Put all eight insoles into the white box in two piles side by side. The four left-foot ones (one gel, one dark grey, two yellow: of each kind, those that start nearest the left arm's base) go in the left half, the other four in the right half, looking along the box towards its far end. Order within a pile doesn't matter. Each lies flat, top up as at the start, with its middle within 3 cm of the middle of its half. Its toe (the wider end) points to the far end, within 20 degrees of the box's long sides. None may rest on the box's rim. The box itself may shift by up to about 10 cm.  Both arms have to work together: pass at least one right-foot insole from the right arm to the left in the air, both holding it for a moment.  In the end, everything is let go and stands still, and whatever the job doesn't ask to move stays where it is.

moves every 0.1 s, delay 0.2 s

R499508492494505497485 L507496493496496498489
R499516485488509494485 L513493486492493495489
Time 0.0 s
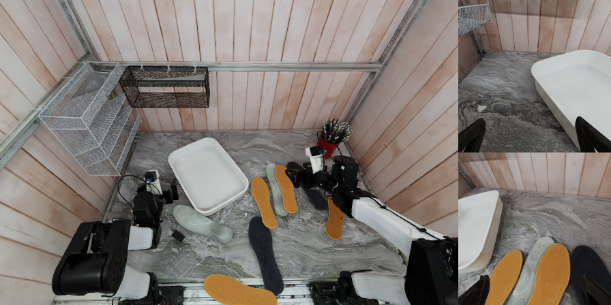C551 R562659367450545574587522545096 L432673362496523597600496505096

R498522478483513492492 L519488480490490493494
R500524475482515492500 L516491477487487492500
R504526474480517491500 L512502476482484491500
R506527474480519490500 L510509474479483491500
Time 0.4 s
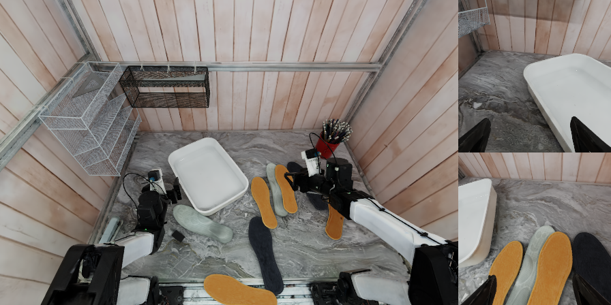C551 R560665362459557571591520535081 L440666358494525597599491508085

R507526474479519490500 L512512473477482490500
R507522475480520490500 L514513472476482490500
R507518478482520490500 L514511469476482490500
R507520478482520490500 L513509466477481490500
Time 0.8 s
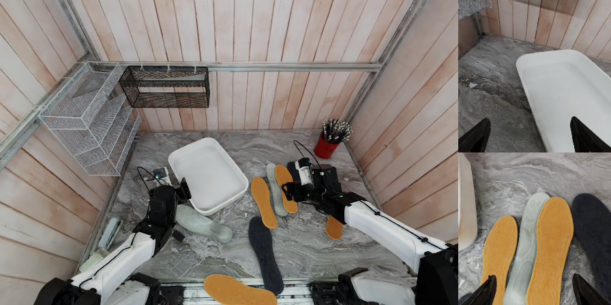C551 R559675353475575561597517518081 L449664353489542590596483520085

R507516484486516492500 L513508462477480491500
R508509491491511495500 L513508460477479492500
R507500498497507497500 L513509457476477494500
R504495502500505499500 L512509455476476495500
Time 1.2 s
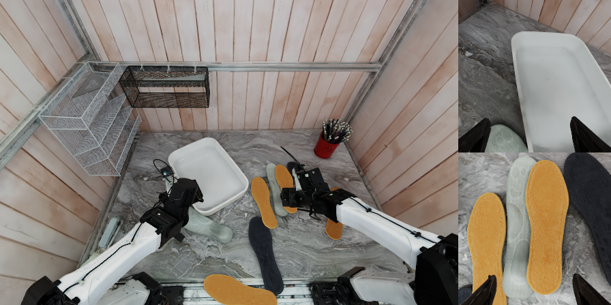C551 R560681347490585551599510503081 L459662346486559579590475535085

R502494503501503499500 L512509454477475496500
R500494504 L510509454478474497500
R499495503 L511512455478474497500
R499497502 L513513456478475497500
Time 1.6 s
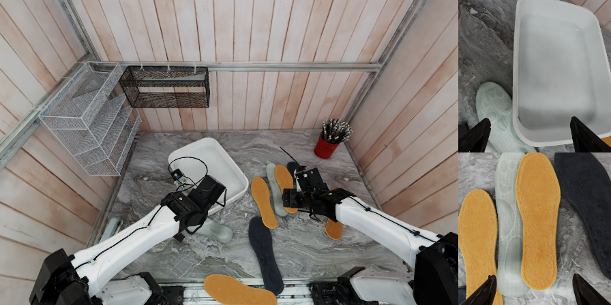C551 R561680347493586551600509499081 L470662337480576562580476555085

L515516457477477495500
L518517458477478494500
L517521461477479494500
L515524465478481495500
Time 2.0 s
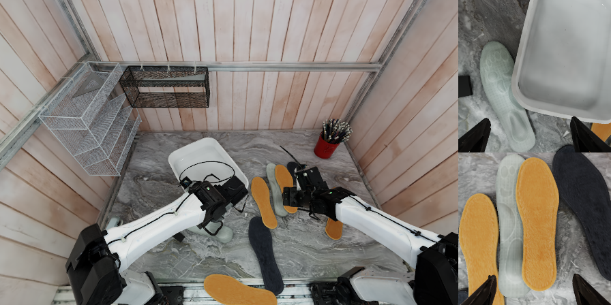C551 R561680348493585552600508499081 L480666329477587543565481574085

L508521470481485497500
L502520476484488499500
L500517481487491499500
L498517484489493500500
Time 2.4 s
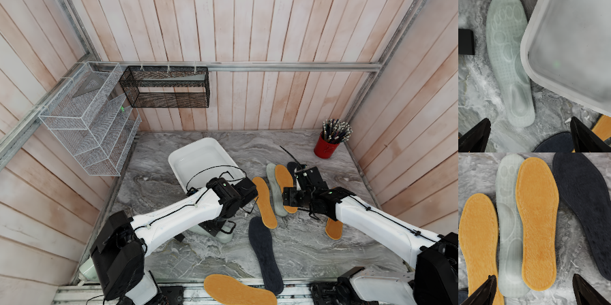C551 R561680348493585551600508499081 L487673323480595526552488585085

L497516487490494501500
L495515488491495502500
L493515488492495503500
L491515489492495503500
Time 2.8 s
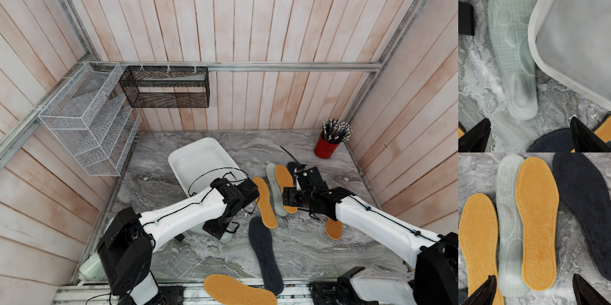C551 R561680348493585551600508499081 L490677321483597519547491588085

L490514489492495503500
L490514490492496503500
L489512490493496504500
L489509490494497505500
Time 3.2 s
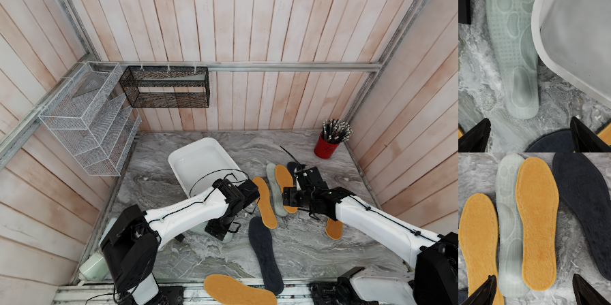C551 R561680348493585551600508499081 L491680320485598515544493589085

L488507490494498505500
L487506490494498505500
L487506490494498506500
L486505490495498506500
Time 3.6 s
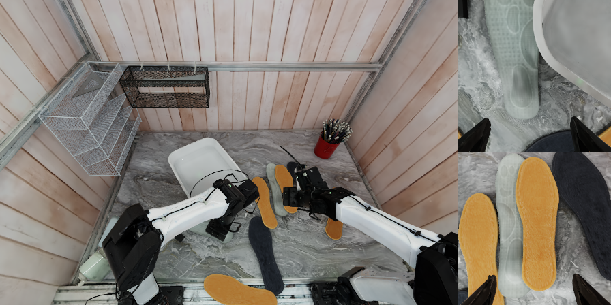C551 R561680348493585551600508499081 L492681320486598514543493590085

L487505491495499506500
L488502492496499505500
L492501495497500503500
L496500497
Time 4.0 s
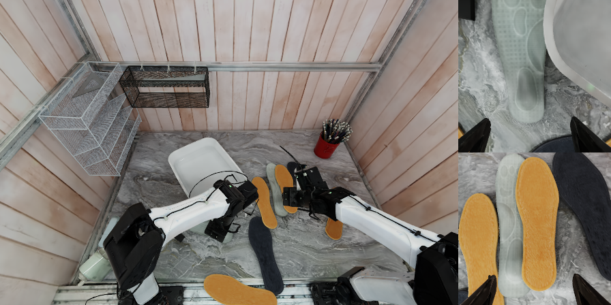C551 R561680348493585551600508499081 L489682318482598511542498590085

L498500499
hold
hold
hold
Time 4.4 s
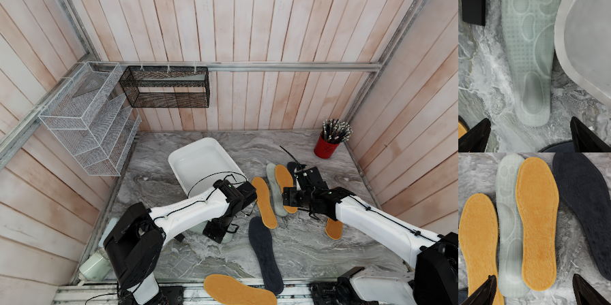C551 R561680348493585551600508499081 L488682317480598509542500591085

hold
R500513499 L502512499
R501526498 L502524498
R502535496 L504532499
R503538493 L508530501502502498500
R502530495 L512524504503502496500
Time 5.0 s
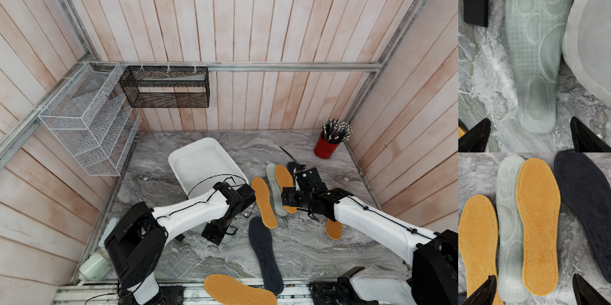C551 R561685348494586551600508499081 L486688316477597507542504591085

R500518499 L512514505504502496500
R500515499 L512512505504501496500
R501515498 L511511504503502496500
R502517495 L509512502503502497500
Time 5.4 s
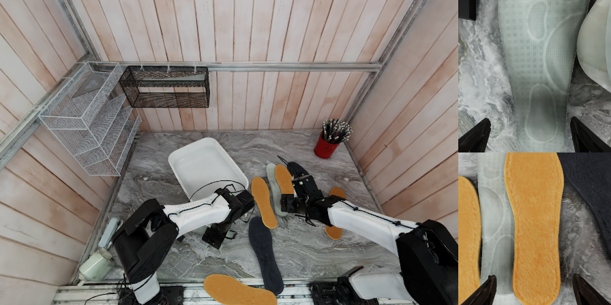C551 R561691347493585552600508499081 L486694316478597507542503591085

R503518494 L509511502502502498500
R503516494 L509510502502502498500
R503516494 L509510502502502498500
R503515494 L509510501502502498500
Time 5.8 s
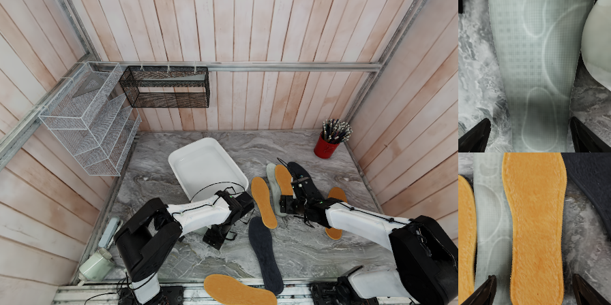C551 R561695347493585552600509499081 L487697316478597507542502591085

R503514494 L508508500502502498500
R503511494 L508508500502502498500
R503509494 L508508500502502497500
R503508493 L508507500502502497500
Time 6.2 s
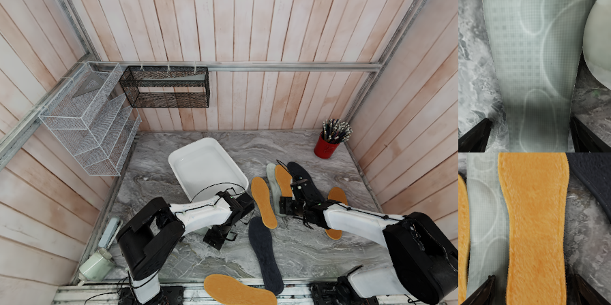C551 R561697347493585553600509499081 L487698316478597508543502590085

R504509492 L508507500501501497500
R504509492 L508507500501501497500
R504509492 L508507500501501497500
R503507493 L508507500501501497500
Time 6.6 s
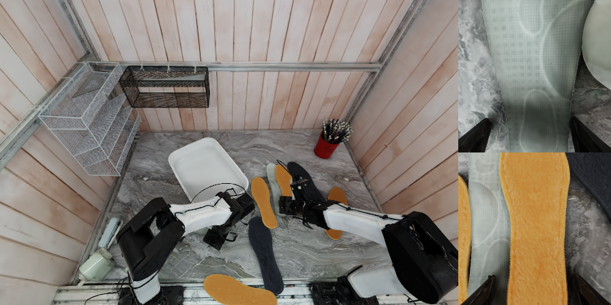C551 R561697347493584553600509499081 L487698316478597509543502590085

R503507493 L508507500501501497500
R504507493497500499500 L509507500501501497500
R504507493496500499500 L508507500501501497500
R504507493496500499500 L508507500501501497500
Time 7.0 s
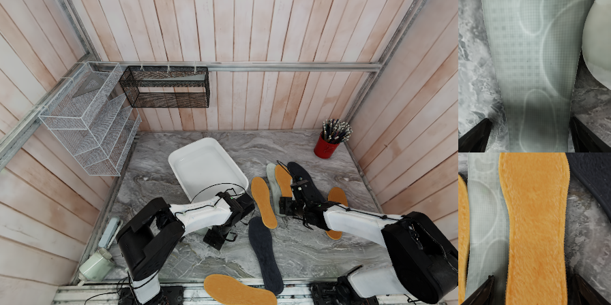C551 R561697348493584554600509499081 L487698316478597509543502590085

R503506493496500499500 L508507500501501497500
R502506493496500499500 L508507500501501497500
R502506493496500499500 L508507500501501497500
R502506493496500499500 L508507500501501497500
R503506493496500499500 L509507500501501497500
R502505494497500500500 L509507500501501497500
R502505494 L508507500501501497500
R502505494 L508507500501501497500
R502505494 L508507500501501497500
R502505494 L508507500501501497500
R502505494 L508507500501501497500
R502505494 L508507500501501497500
R502505494 L509507500501501497500
R502505494 L508507500501501497500
R502505494 L508507500501501497500
R502505494497500500460 L509507500501501497460
R502505494497500500460 L508507500501501497460
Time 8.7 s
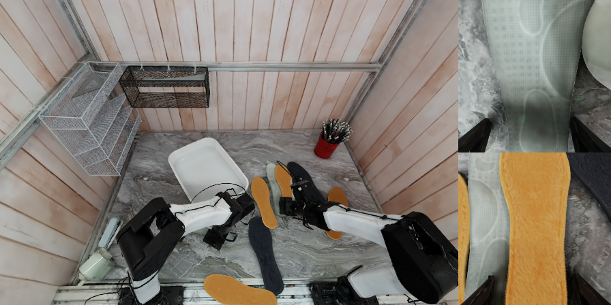C551 R561697348493584554600509500081 L487698316478597509543502590085

R498504495497499501460 L506506498500501498460
R499504495497499500460 L504506496499501499460
R499504495498499500460 L504506496499501499460
R500504495498499500460 L504506496499501499460
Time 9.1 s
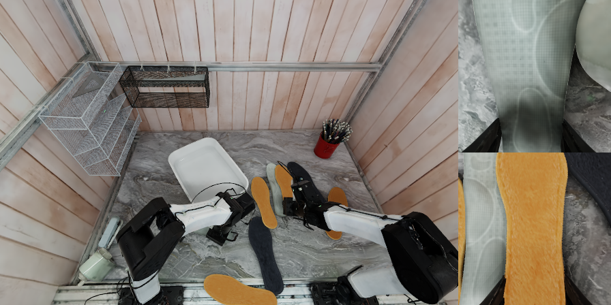C551 R562697347493584554600509499057 L488698317480597510543499590060

R500503496 L500497493499503499490
R500503496 L495488489499504499490
R500504495 L491477483500506499490
R500504495 L488466478500508500490
R500504495 L490457477501510500490
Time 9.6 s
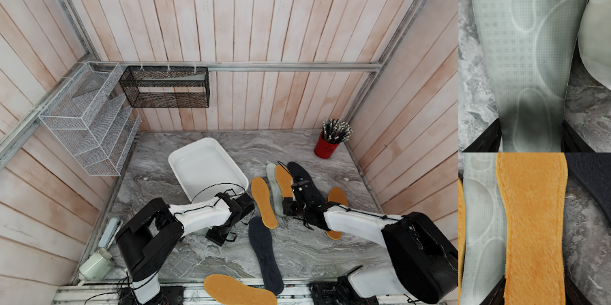C551 R562697347493584554600509499057 L486698315480597509544501590060

R499503496 L490455476502512502490
R499503495 L490464479502511503490
R500504495 L491461485503511505490
R500504496 L493456491506511506490
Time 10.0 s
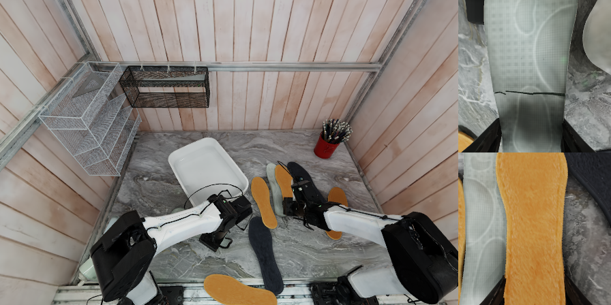C551 R562697347493584554600509499057 L483686308481598511552500585060

R500504496 L495450495508512506490
R500503496 L497446502511514505490
R500504495 L496446509513515505490
R500504495 L497450513514514506490
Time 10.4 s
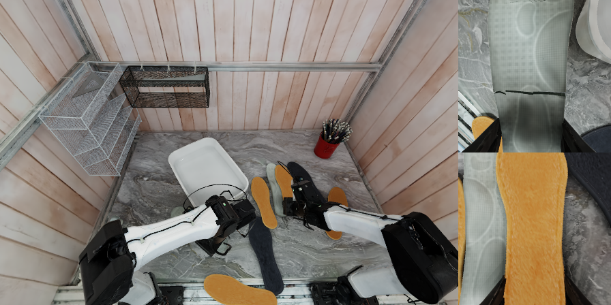C551 R562697347493584554600509499057 L483675305479596516561500580060

R499496495 L499460525513514505490
R499488495 L500468536511513505490
R500481495 L502475545511513505490
R501470496502499498490 L501482552509511505490
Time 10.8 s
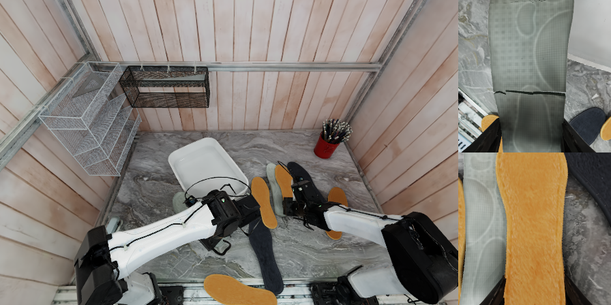C551 R562697347493584553600509499057 L484663310479594527570495571060

R500459501507498498490 L501488553509511505490
R499449506513497497490 L502490555509510504490
R496451516516498499490 L505490543509509502490
R494445522520498499490 L504489544509509502490
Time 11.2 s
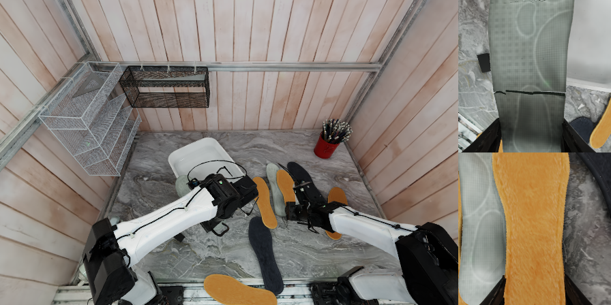C551 R563695338494589545600506501057 L482662324476592531575497566060

R494440525522498499490 L501489547509508502490
R494431526525497498490 L498489555510507503490
R494435530525498499490 L499489546510506502490
R491436528525497499490 L498489545510507503490
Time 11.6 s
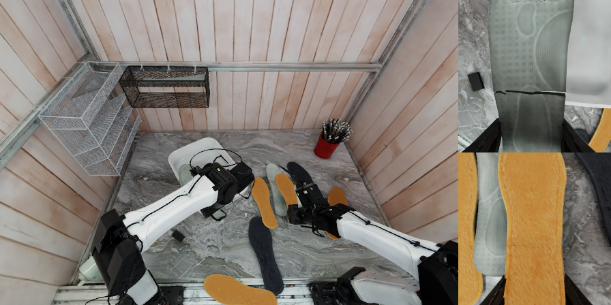C551 R563688335493588547600504506057 L481662335475591533578499562060

R489438526525495498490 L495488547510507504490
R487433524527493498490 L491488555510507504490
R489436527526496499490 L493488545510505503490
R485437527527494499490 L493498539507505501490
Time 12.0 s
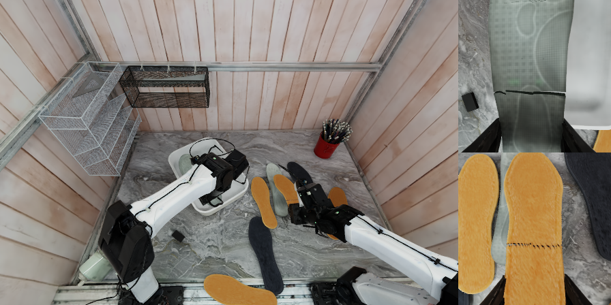C551 R561681334492584553599500515057 L478662346473589536581501559060

R480439526528492498490 L493507536504506499490
R478440524528491499490 L493511536502505498490
R474440525529490500490 L495523527498504495490
R471441526529489501490 L501531516495504491490
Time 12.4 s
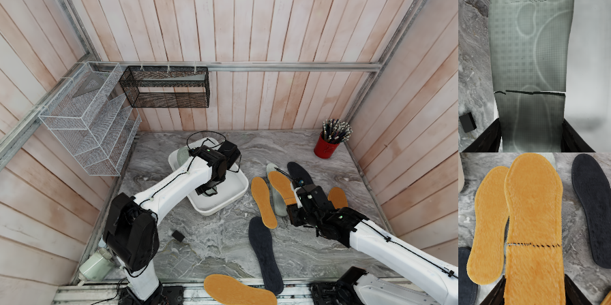C551 R557676333489581558596493527057 L473666355472589535582503557060

R471442527528490502490 L507530510495504490490
R468443526529489502490 L509534507494503489490
R465443526529488502490 L511536508495502489490
R468444526528490504490 L511529508497502490490
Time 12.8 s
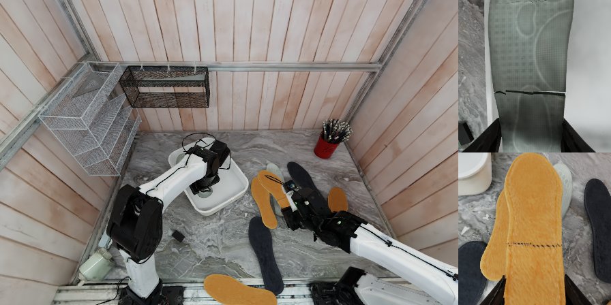C551 R551673333484577562590485541057 L470677355477594525583505556060

R465451525527490504490 L512526508499501491490
R464455524526491504490 L512521509501501492490
R463459522525491504490 L511519510502501494490
R469463521523495506490 L510516510503501495490
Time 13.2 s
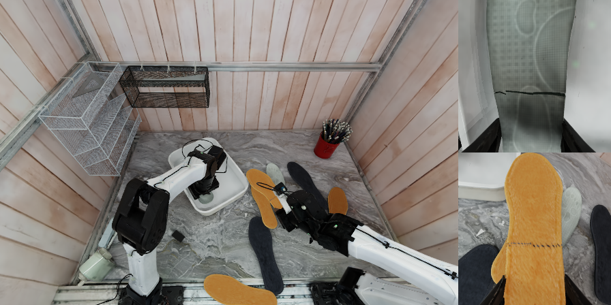C551 R543671333477571566582477553057 L471687354484597516583505555060

R474464522521499508490 L509511511504501496490
R477465522520501510490 L508507511505501496490
R479463522519502511490 L508505511505501497490
R481463522518503511490 L507505510505501497490
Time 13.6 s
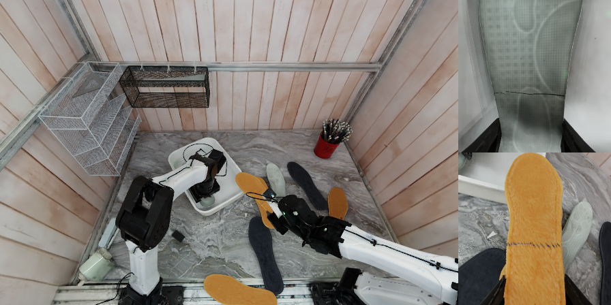C551 R537674332473569567575472559057 L472692353486598514583504555060

R481461522518503511490 L506505510505501498490
R480462521517503511490 L506505510504501498490
R481463520517503511490 L507505509504501498490
R482462520517503511490 L506504509504501498490
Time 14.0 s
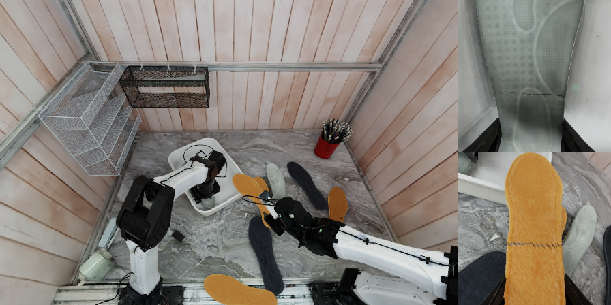C551 R535676333473568568574470560057 L473694353487598514583503555060

R485461521516504511490 L506502509505501498490
R486459521516504511490 L506500510505501498490
R487458521516504511490 L506499510505501498490
R487458521516504512490 L506498510504501498490
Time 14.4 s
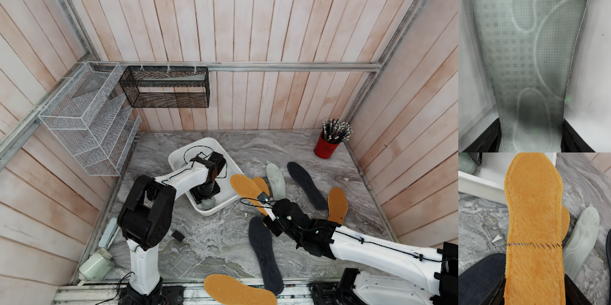C551 R534677332472568568574470560057 L473695353487598514583503555060

R487458520516504512490 L506498510504501498490
R487461519514504511490 L506499509504501498490
R488465516512503510490 L505498507503501498490
R489469513510502509490 L504499505
